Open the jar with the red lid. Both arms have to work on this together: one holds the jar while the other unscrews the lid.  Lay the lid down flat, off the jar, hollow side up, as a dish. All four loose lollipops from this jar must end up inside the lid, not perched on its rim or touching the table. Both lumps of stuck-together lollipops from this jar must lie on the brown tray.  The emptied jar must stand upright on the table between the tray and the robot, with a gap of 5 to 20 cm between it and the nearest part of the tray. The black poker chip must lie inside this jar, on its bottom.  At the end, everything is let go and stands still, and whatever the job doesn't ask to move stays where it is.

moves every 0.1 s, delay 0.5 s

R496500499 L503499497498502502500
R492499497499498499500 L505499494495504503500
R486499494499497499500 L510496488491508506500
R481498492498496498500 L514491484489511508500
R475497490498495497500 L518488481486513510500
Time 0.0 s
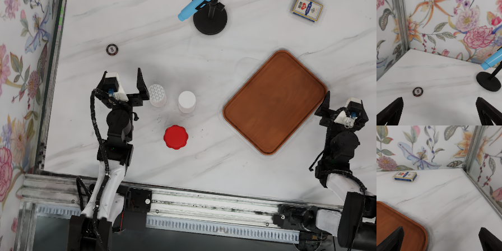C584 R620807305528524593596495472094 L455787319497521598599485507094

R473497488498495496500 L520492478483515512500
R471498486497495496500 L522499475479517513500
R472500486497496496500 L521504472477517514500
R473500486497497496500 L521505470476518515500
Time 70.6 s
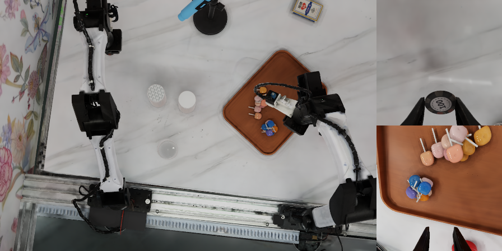C584 R578816288489599498552507585029 L439823344500600500600500501038

R478509519512512490500
R485515519511510492500 L500500500500500500504
R497510518509508494500
R503511516507506496500
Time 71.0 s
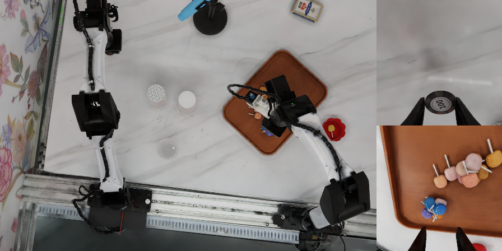C584 R566817287499600500559500581037 L439823344500600500600500501039

R506512514506504497500 L500500500500500500490
R507514512505503497500
R507514510504502497500 L500500500500500500504
R507511510505501497500
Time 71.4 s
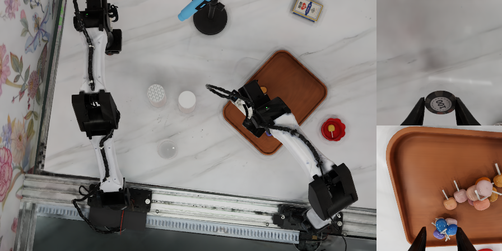C584 R556822288507600506564491576037 L439823344500600500600500501038

R507508511505501497500
R507507511505501497500 L500500500500500500490
R507507511504501497500
R507508510504501497500 L500500500500500500504
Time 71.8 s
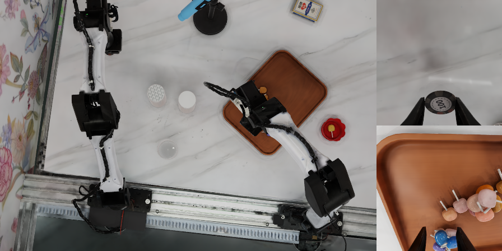C584 R556827290508599507567489574037 L439823344500600500600500501038

R508507509504501497500
R508504509504501497500
R508501509504501497500 L500500500500500500490
R508501508503501497500
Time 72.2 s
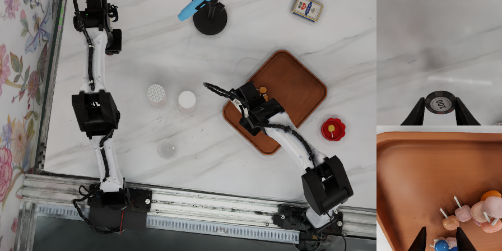C584 R556830290508599508567489573037 L439823344500600500600500501038

R508501508503501496500 L500500500500500500504
R508501507503501496500
R508501508503501497500
R507501507503501497500 L500500500500500500490
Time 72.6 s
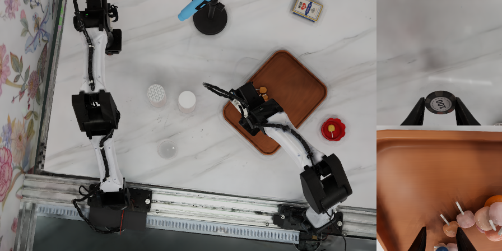C584 R556832290508599508567489573037 L439823344500600500600500501038

R506501505502501498500
R504500502 L500500500500500500504
R503500501
R502500500
